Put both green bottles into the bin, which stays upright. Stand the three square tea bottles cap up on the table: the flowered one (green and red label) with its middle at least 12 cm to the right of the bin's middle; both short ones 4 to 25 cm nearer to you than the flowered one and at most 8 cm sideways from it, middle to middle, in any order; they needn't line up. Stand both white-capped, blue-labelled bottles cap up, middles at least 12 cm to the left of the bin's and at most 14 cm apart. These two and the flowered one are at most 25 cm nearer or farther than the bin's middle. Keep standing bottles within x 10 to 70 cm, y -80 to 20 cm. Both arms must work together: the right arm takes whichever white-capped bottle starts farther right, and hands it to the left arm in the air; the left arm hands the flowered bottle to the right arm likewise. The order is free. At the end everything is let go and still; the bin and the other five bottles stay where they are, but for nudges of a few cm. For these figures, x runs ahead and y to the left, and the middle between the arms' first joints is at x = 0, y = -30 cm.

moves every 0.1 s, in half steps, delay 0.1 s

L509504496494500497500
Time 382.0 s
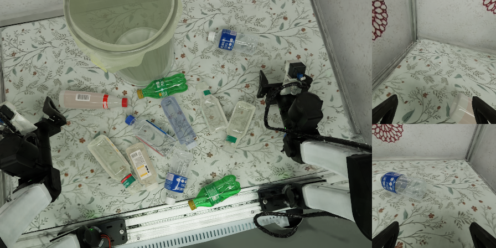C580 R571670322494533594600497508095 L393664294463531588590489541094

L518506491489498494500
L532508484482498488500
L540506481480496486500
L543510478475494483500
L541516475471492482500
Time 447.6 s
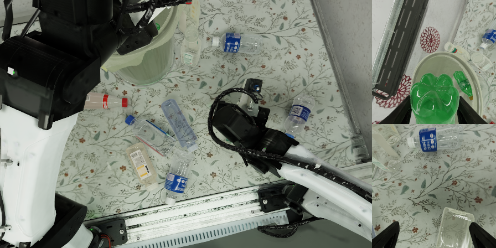C580 R539668295505573568598509483094 L482595326524556580545566440055

R530502439490540488500 L499544591496488456490
R529498446492536488500 L494554582490484455490
R527494452494532489500 L490562575486482455490
R522488472500524492500 L487570571482480456490
R517484487503514496500 L485576566480478457490
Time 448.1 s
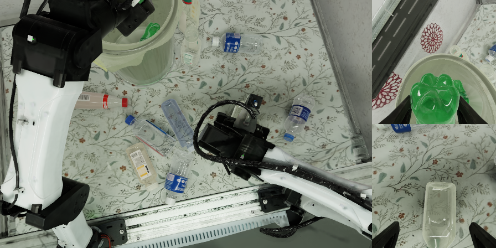C580 R541672284523578558593499464094 L478605339526555579565551443055

R511480496507508497500 L486584561477478459490
R506480501507504497500 L488580555479478461490
R504480503507502497500 L489574547480480464490
R501480504506500499500 L489580545480480466490
R499482504506500499500 L492590541477482469490
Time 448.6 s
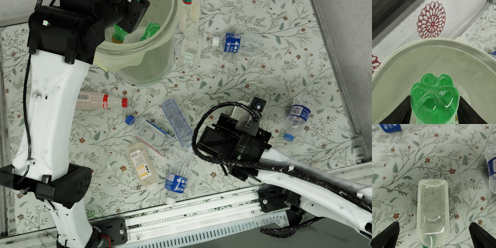C580 R543672282527578556591498460094 L473620347525563574581528449055

R500486502 L495604538475484473490
R498488502 L498610532472486478490
R500492502 L501612525473488481490
R500496500 L503608519473490483490
L503598515476492485490
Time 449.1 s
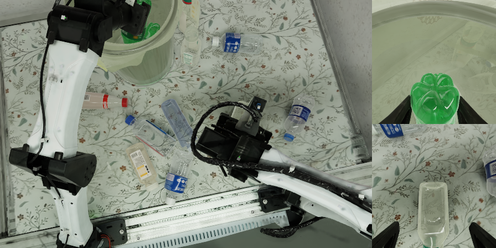C580 R543670283527577558591498460094 L472637351524571566589511456055

L503578515482494486490
L504572513484496489490
L504564511486498489490
L502564511485498491490
L502562511487498491490
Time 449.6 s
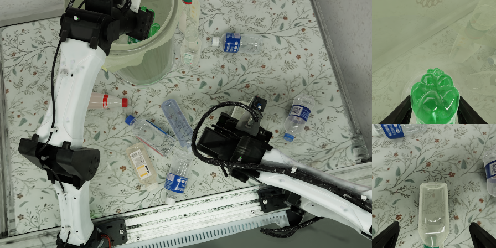C580 R543670283527577558591499460094 L473647351525576560591503459055

L500556510489498494490
L500544510491498492490
L500544510491500494490
L500550510491500494490
L500546510491500494490
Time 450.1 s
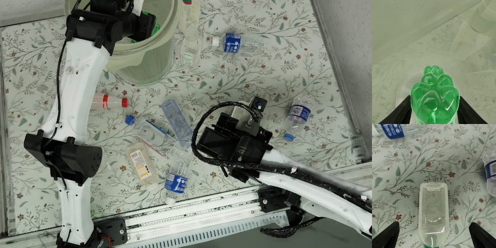C580 R543670283527577558591499460094 L473653351525578557592500460055

L500540508493500495490
L500538508493500493490
L500534508493500493490
L500534508493500495490
L500534508495500495490
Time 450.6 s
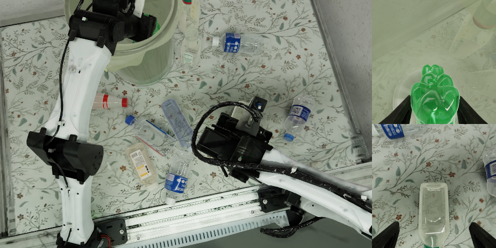C580 R543670283527577558591499460094 L473655351525579555592499460055

L498532510495502495490
L499528508497502495490
L500526508497502495490
L499526508
L500524508
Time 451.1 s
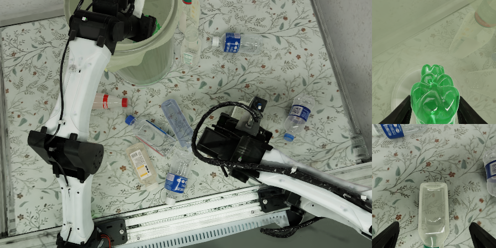C580 R543670283527577558591499460094 L473656352526580555592497460055

L501522506
L501522504
L500520502
L500520500
L499518496
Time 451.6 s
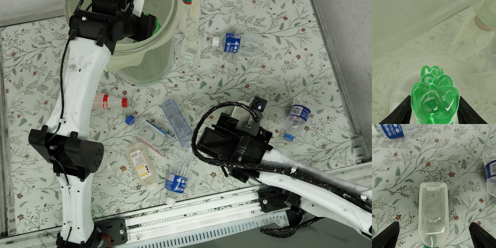C580 R543670283527577558591499460094 L473656353528578556591496460055

L497518493493498503490
L497518493493498503490
L497516493493498503490
L496514491493500503490
L496514491493500503490
